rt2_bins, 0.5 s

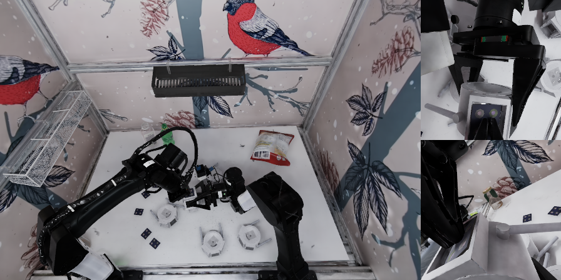R 259 34 136, -24 97 0, 81 20 -56, 78. L 255 44 190, 12 -39 -91, -93 -36 3, 5. Camera -97 -62 895, 65 2 -76, 0 -100 -3

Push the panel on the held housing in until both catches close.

0 129 127 128 128 128 127 79 129 125 133 124 124 128 239
